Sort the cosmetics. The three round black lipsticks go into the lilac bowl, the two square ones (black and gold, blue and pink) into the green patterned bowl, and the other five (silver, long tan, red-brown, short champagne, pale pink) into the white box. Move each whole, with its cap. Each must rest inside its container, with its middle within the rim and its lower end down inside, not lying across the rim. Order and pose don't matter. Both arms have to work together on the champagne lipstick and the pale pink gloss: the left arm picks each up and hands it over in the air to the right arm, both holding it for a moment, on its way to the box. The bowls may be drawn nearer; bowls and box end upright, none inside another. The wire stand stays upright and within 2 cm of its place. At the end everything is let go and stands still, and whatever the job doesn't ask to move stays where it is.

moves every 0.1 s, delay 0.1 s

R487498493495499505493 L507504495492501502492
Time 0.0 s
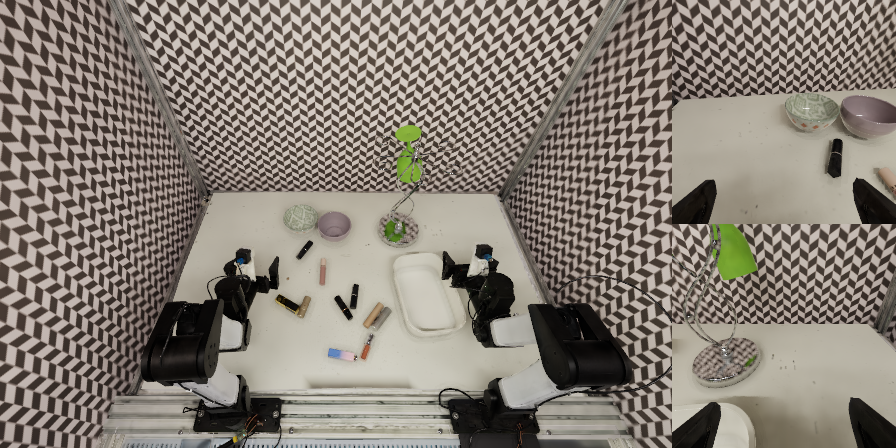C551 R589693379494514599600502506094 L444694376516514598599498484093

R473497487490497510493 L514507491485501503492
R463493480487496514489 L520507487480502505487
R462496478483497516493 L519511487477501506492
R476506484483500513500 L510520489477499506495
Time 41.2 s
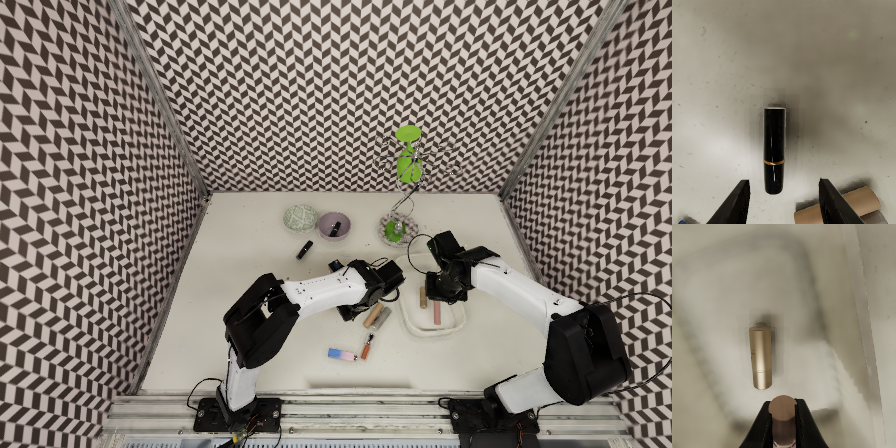C551 R570708351501598518599502485017 L507712347483594531584497554046

R506500497500502497490 L492501499499499505500
R504499498 L495500499499500503500
R502497499 L498499499
R502498499
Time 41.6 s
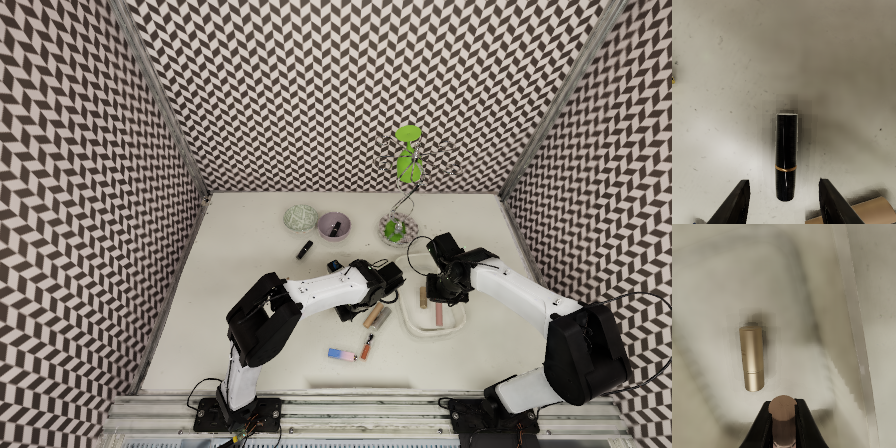C551 R571709351504598518599499485017 L505712346479593530584502554046

R501498499
hold
hold
hold
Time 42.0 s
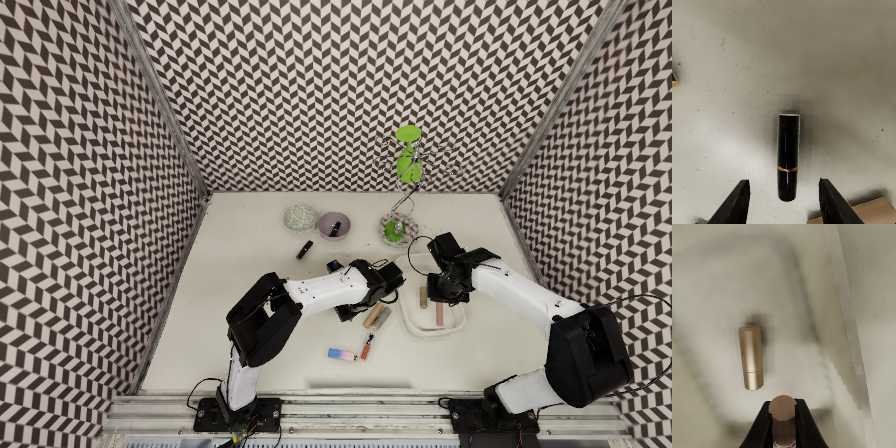C551 R571708350504598519599499484017 L504712346478593530584502554046

hold
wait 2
R499510501 L499514505500503499500
R499519501 L497528510501506499500
R499519500 L497529508500506499500
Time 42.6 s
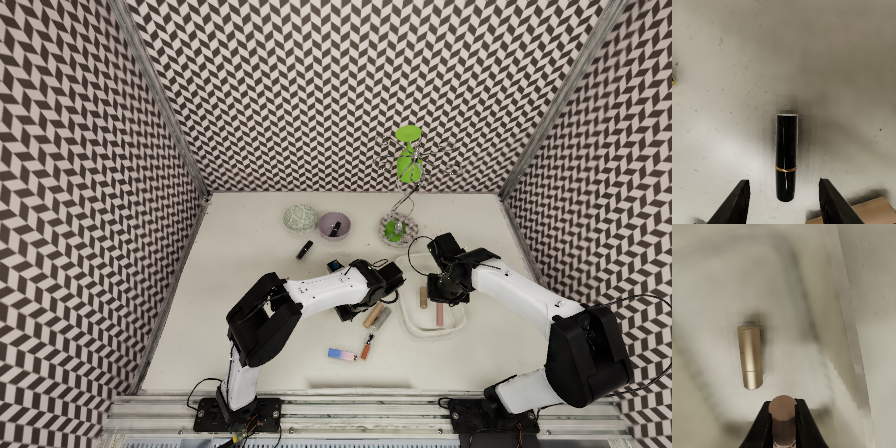C551 R572710350504598519599499484017 L505714347480593531585501553046

R499522501 L496529509500504500500
R498522504 L500525511
R498523504 L500519508
R498522503 L498514505
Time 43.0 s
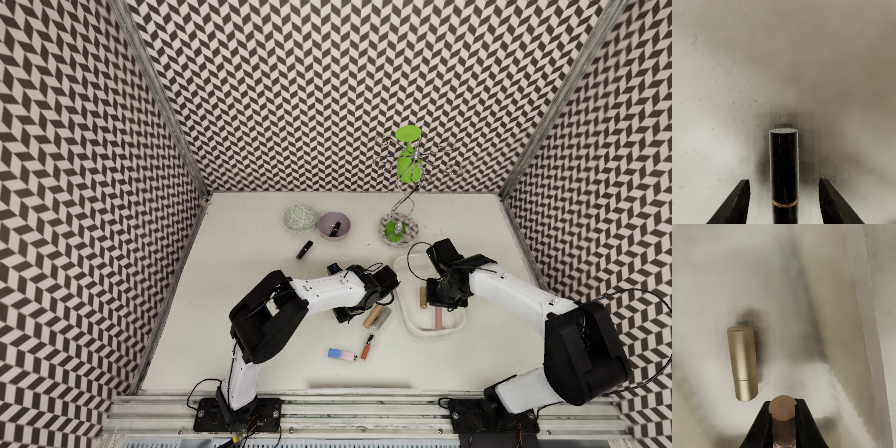C551 R572715349504598518599499484017 L504721349480593531586501550046

R497515504 L498509503
R498510504 L498506502
R498507503 L497506501
R499507502 L496506500
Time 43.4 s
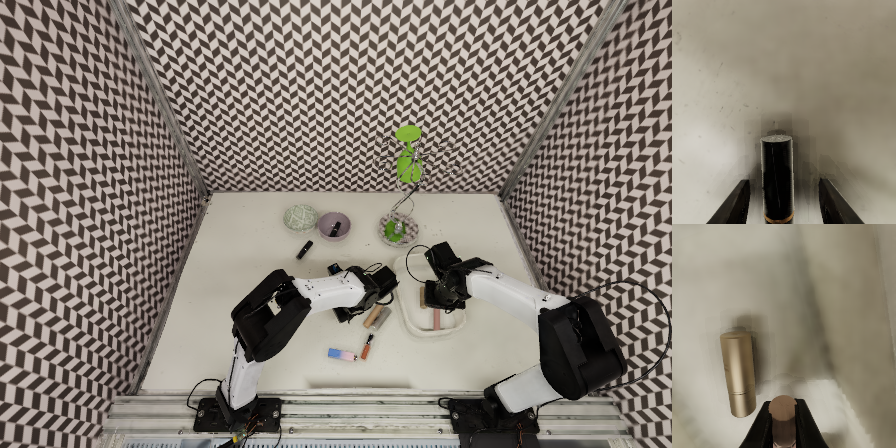C551 R572717350504598519599499484017 L504722350481593532587500550046

R499507500499499500514 L497505500499500500460
R499507500499499500514 L499503499499500500460
R499506499499499500513 L499502499499500500474
R500504499 L499501498499500501482
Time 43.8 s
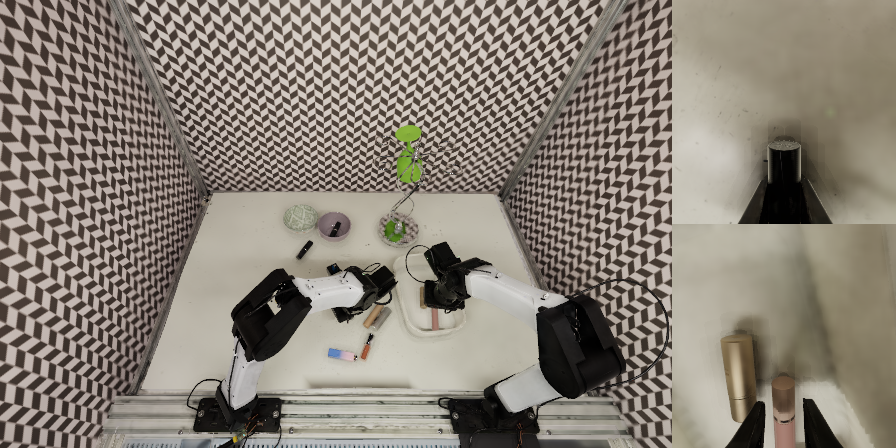C551 R571718350504598519599499484030 L504723350481593532587500550019

R500502500 L499501498499500501482
L499501498499500501482
R499483497 L498485503499503501490
R499465495 L498469508500506501490
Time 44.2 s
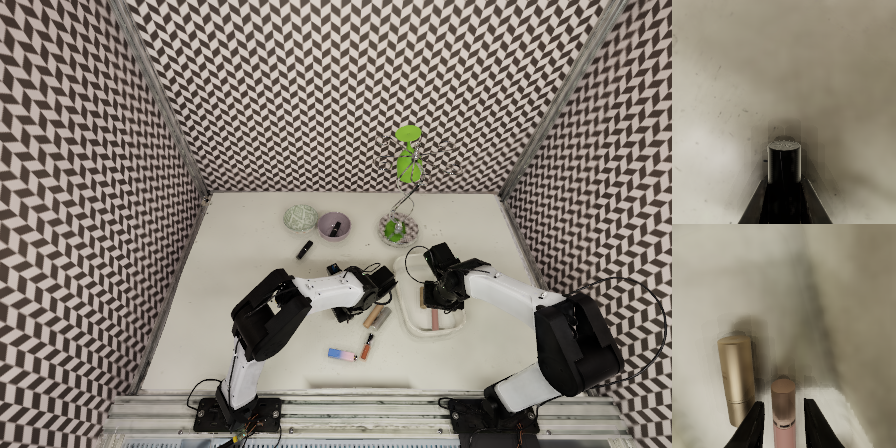C551 R571719350504598519599499484030 L504723350481593532587500549019

R499443494500500500510 L498455523501513500490
R498426493502500501510 L501442538504518498490
R499443492501500500506 L503443538506519497490
R502469487 L504450529506517497490
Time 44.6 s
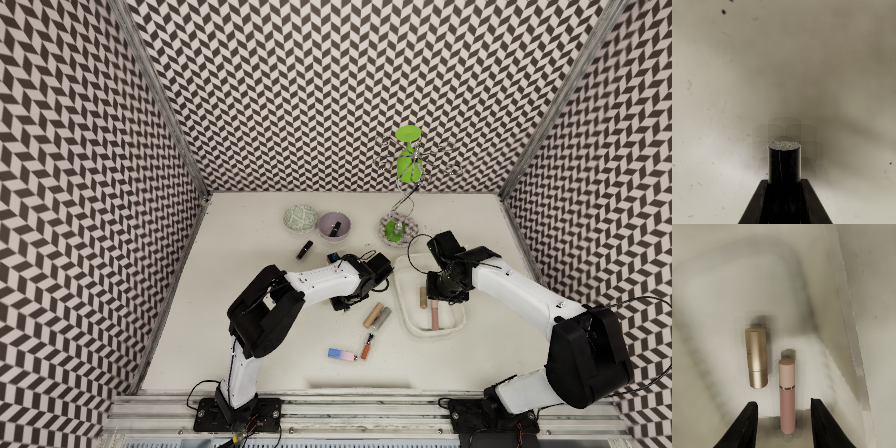C551 R570701352502597523599502485040 L501714359483593533592503539019

R505491486496501498500 L505461518505515498490
R504496489497501498500 L505468513504512498490
R502495494 L505469513504509497490
R501495496 L506468514505506496490
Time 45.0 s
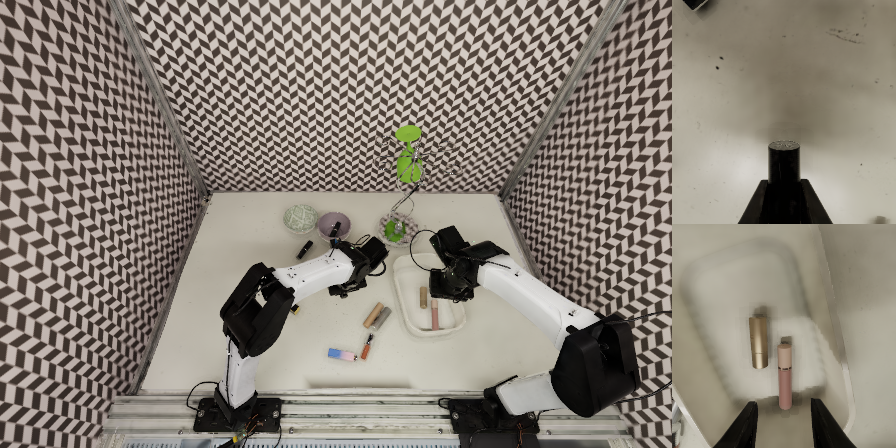C551 R571700349504598518599499485040 L501710362485593534596505528019

R501494498 L507468513506505495490
R501494500 L507470512506505495490
R501494502 L506471512505505495490
R500496502 L506470512506504495490
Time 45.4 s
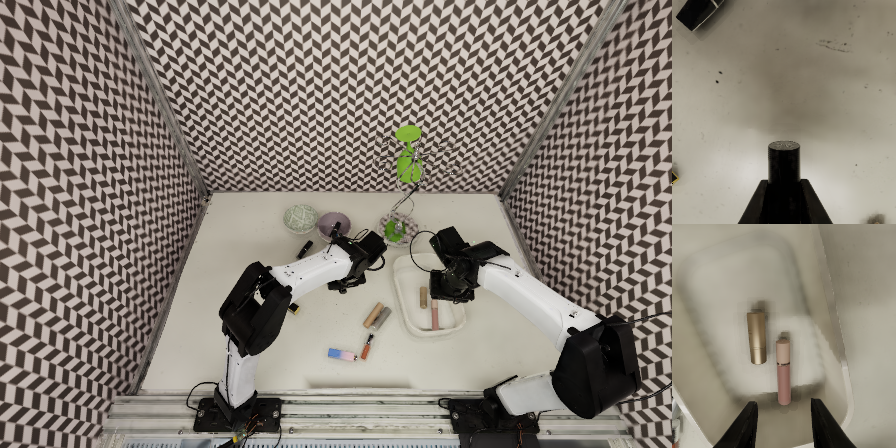C551 R571700348504598518599499484040 L501708364486593535597506523019

R500497503 L507471511506503494490
R499498503 L507474509506502494490
R499498502 L507475507506501494490
R500499502 L507475507506501494490
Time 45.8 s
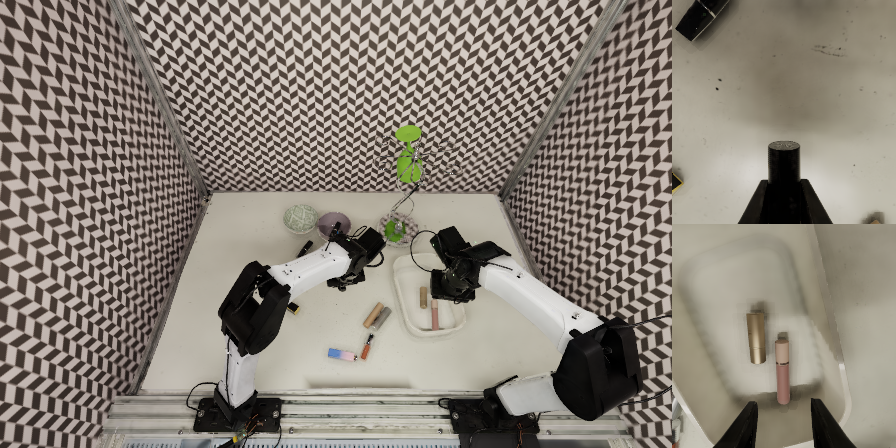C551 R571699348504598519599499484040 L501707365487593535598505521019

L507475507506500494490
L507475507506500494490
L507477507506500495490
L505483505504500496490
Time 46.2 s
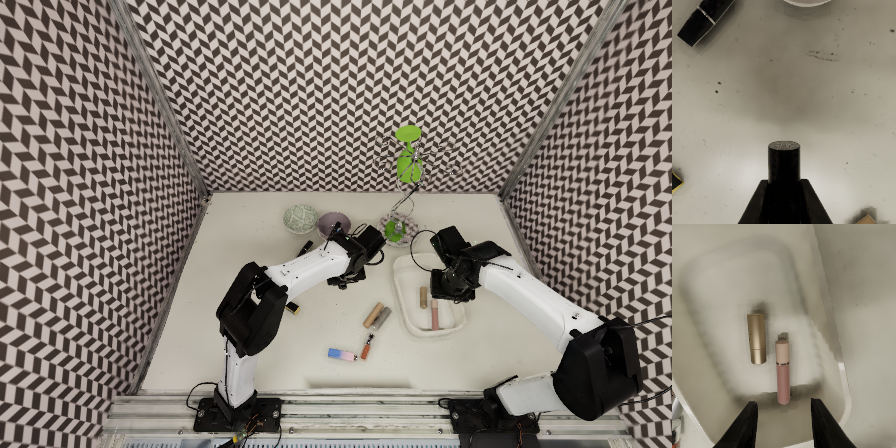C551 R571699348504598519599499484040 L502702366491592538598501521019

L502493502
hold
L499504499
L499503499
